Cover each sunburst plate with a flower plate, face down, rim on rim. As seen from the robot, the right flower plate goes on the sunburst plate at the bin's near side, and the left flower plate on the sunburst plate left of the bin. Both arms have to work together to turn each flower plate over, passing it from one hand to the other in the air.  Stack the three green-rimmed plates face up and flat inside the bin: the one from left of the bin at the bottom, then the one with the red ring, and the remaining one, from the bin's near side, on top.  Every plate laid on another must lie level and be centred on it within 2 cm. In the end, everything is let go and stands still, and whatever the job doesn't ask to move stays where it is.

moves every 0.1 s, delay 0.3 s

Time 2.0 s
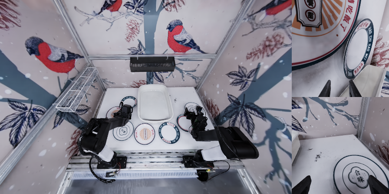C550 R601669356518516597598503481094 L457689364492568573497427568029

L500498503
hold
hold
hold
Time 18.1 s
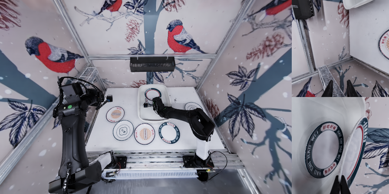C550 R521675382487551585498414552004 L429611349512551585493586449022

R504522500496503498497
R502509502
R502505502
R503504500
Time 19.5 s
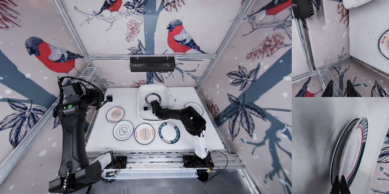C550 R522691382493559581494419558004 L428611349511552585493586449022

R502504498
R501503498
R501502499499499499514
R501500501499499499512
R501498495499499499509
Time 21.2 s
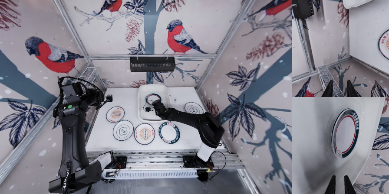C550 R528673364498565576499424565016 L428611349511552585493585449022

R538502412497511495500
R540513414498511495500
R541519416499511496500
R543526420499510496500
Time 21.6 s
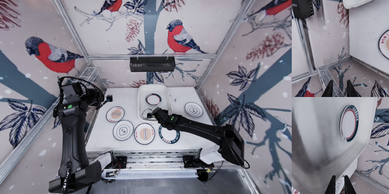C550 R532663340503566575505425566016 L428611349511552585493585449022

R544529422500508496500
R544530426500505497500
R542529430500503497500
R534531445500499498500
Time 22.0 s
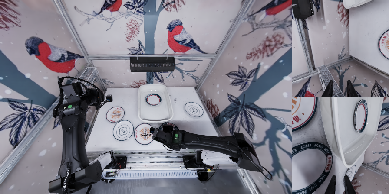C550 R537668313503566575510425566016 L428611349511552585493585449022

R526535457500496498500
R530538479501496491500
R533538494502496486500
R528525502501498487500
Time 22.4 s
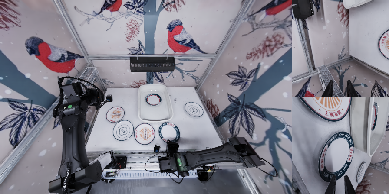C550 R541678290495566575510426567016 L428611349511552585493585449022

R521513502501498489500
R515503501500499491500
R517502501501499489500
R519501502501499488500
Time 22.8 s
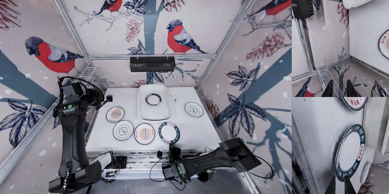C550 R545688286494565575506425566016 L428611349511552585493585449022

R520501502501499488500
R519501502501499488500
R518501502501499489500
R514500501501499491500
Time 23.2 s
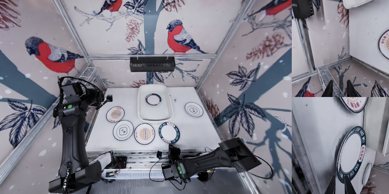C550 R545689286493566575507425566016 L428611349511552585493585449022

R510500500500499493500
R506500500500499495500
R503500500
hold
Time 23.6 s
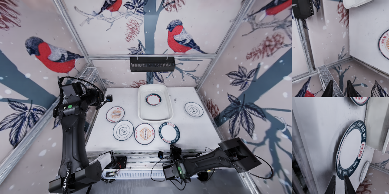C550 R548689287498565576502424565016 L428611349511552585493585449022

hold
hold
hold
R499503503500500501513
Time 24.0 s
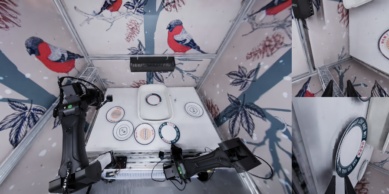C550 R550689287500565576498424565016 L428611349511552585493585449022

R499507507500500501513
R499510510500500501507
R497511512
R494511514500500504500
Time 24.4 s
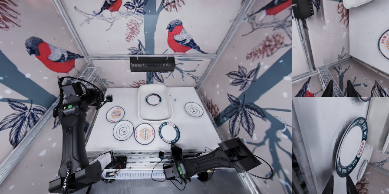C550 R550689287500566576497424565025 L428611349511552585493585449022

R492511516501500504500
R490508515501499505500
R488504513502499505500
R488501509502499505500
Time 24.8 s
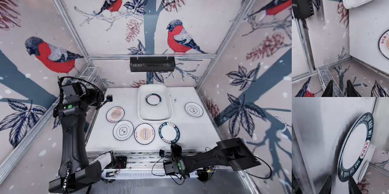C550 R552693290502567575496425567028 L428611349511552585493585449022

R490498506503499505500
R492497505503499504500
R494497505503500504500
R495496505503501504500
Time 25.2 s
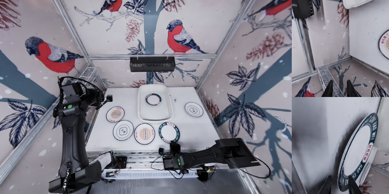C550 R551696293501568574496426568028 L428611349511552585493585449022

R495496505503501504500
R496496505503501503500
R497497504503500503500
R498497502
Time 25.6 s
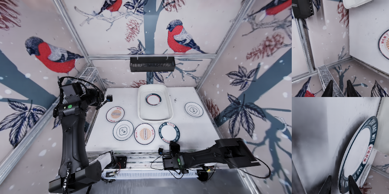C550 R550696293500567574496426567028 L428611349511552585493585449022

R499498501
R499498500
hold
hold
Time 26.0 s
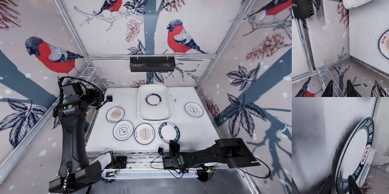C550 R550696294499566576498424566028 L428611349511552585493585449022

hold
hold
hold
R500501500499501499472
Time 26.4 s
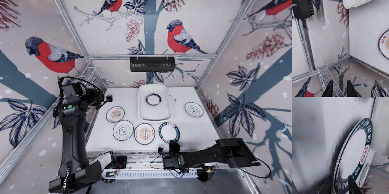C550 R549695294498565576499424565028 L428611349511552585493585449022

R500501500499501499472
R504498499501502499490
R508497498501503498500
R515489492503505497500
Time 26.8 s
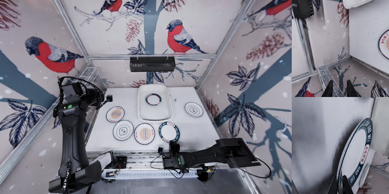C550 R549695294498565576499424565007 L428611349511552585493585449022

R521482487506507496500
R522468480509507496497
R522457478513507495497
R511447485515503496497
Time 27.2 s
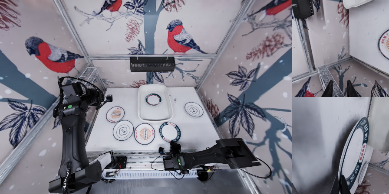C550 R551693293500563578500422563004 L428611349511552585493585449022

R502441495516499495497
R487439517518499495497
R473437535520497495497
R464448554515500496497
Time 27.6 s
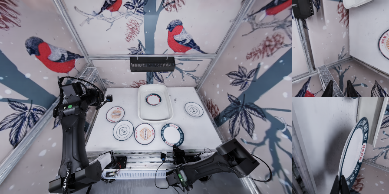C550 R552683285500557582500418557004 L428611349511552585493585449022

R459460564509501495497
R458471571503501497497
R454475575500499500497
R455476579499495503497
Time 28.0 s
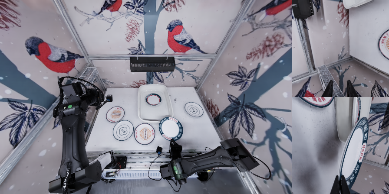C550 R545670295505549587503413549004 L428611349511552585493585449022

R454476582499493505497
R453480583499489507497
R452483584500487507497
R452485585502484508497
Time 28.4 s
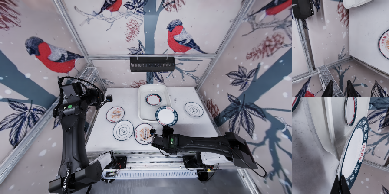C550 R538666319514551585505414551004 L428611349511552585493585449022

R452484587505483510497
R452483588508483512497
R452482588511482514497
R459488579511485513497
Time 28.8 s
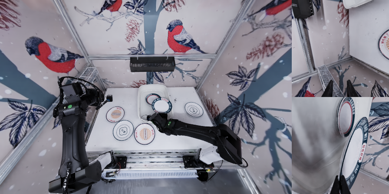C550 R532667345510556582503417556004 L428611349511552585493585449022

R466493570511488512497
R474498554509493510497
R478500545507496509497
R480489532508497509497
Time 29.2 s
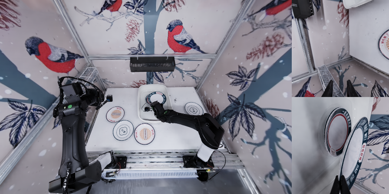C550 R527672368501557582499418557004 L428611349511552585493585449022

R480479524509497510497
R481471519510497511497
R481469518511498511497
R482469518511498511497
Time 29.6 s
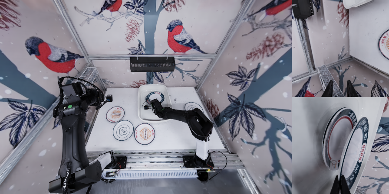C550 R526681377501560580497420560004 L428611349511552585493585449022

R482470517511498511497
R484473516510498510497
R488479512508499508497
R493487507505499505497
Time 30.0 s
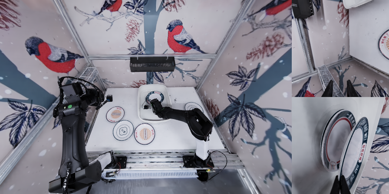C550 R524680378499558581498419558004 L428611349511552585493585449022

R496493504503500503497
R499497502
hold
hold
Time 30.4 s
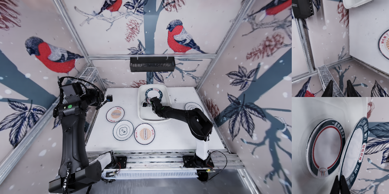C550 R521674381494552585503415553004 L428611349511552585493585449022

hold
hold
hold
R501513500497500499497
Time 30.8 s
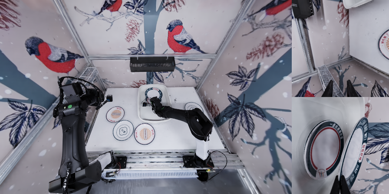C550 R521674382494551586504415552004 L428611349511552585493585449022

R501526501494500497497
R501538502492501496497
R501546500490501495497
R502540498491501496497
R503531496493500496497
R503519496495500498497
R502513497496501498497
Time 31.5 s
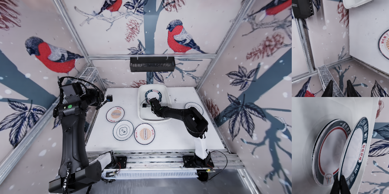C550 R520683383496556583501417556004 L428611349511552585493585449022

R502510497497501498497
R502510497497501498497
R503510495497501498497
R503509495497501498497
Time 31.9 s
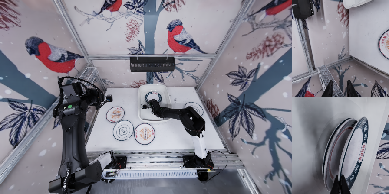C550 R521688383497559581500419559004 L428611349511552585493585449022

R503509495497501498497
R503509495497501498497
R503508495497500498497
R503507496497500498497
R502504497
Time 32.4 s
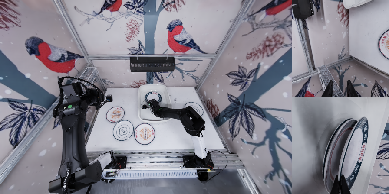C550 R520688383497559581500419559004 L428611349511552585493585449022

R501503498
hold
hold
hold
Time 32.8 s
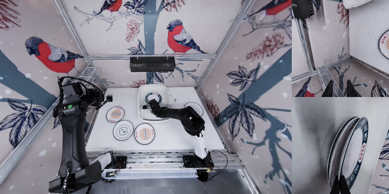C550 R521690382498561579499421561004 L428611349511552585493585449022

R500499501500500500514
R500497503500500500512
R500495497500500500509
R501494491
R501492483
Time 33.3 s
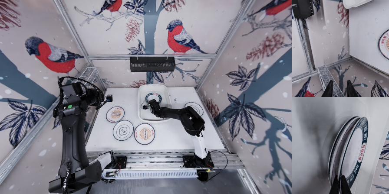C550 R521690382498561579499421561011 L428611349511552585493585449022

R504489478
R503482469497498499500
R502477463493496499500
R497469452490492501500
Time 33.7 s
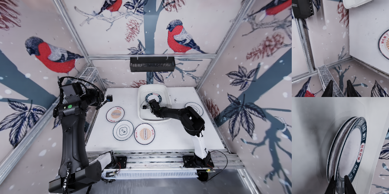C550 R521689382498561579500421561016 L428611349511552585493585449022

R492465442487488502500
R483467432488485500500
R477471428490483498500
R472480425492482495500
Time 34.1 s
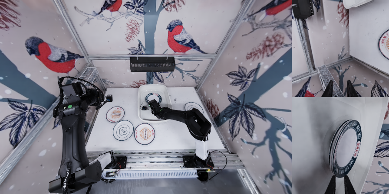C550 R520680373494563578499422563016 L428611349511552585493585449022

R471487425493482493500
R469493426495481493500
R468495427496481493500
R467500429497481494500
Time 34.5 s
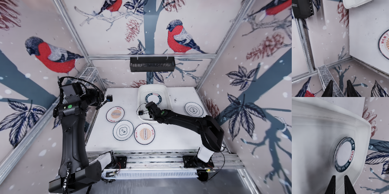C550 R508666354479565573490424564016 L428611349511552585493585449022

R467505430498480495500
R466511432497480495500
R465517433497480495500
R463525437497480495500
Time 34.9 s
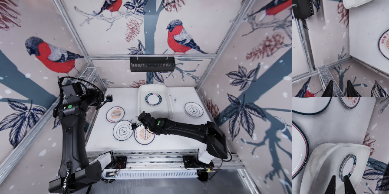C550 R494665330466568565472427562016 L428611349511552585493585449022

R460532439497479495500
R462536456497483497500
R464536471498486499500
R474535490499492499500
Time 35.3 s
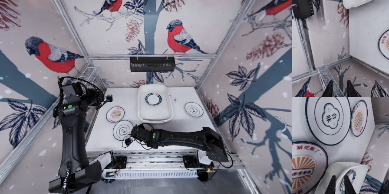C550 R481669309455570556458428556016 L428611349511552585493585449022

R483535500499495497500
R491522502499496498500
R495510501499497499500
R497501500499497500500
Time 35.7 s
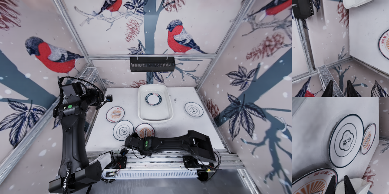C550 R471681300452572549449431552016 L428611349511552585493585449022

R498501499499497499500
R499502498499497499500
R500503498499497499500
R501503498
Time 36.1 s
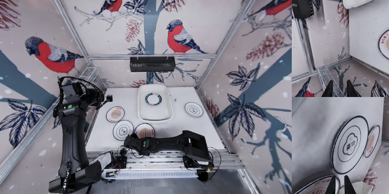C550 R470685301452572549449431551016 L428611349511552585493585449022

R502503499
R502503499
R502503500
R503502500
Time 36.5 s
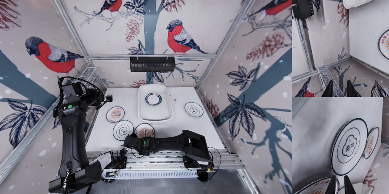C550 R469685301450573547448431550016 L428611349511552585493585449022

R503502500
R503502500
R500509502500501499517
R497515505500501499517
R495521508500501499509
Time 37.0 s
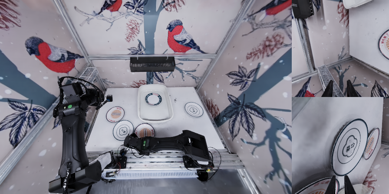C550 R469685301450573547447432550016 L428611349511552585493585449022

R493525510
R490521510
R486515511
R484507509
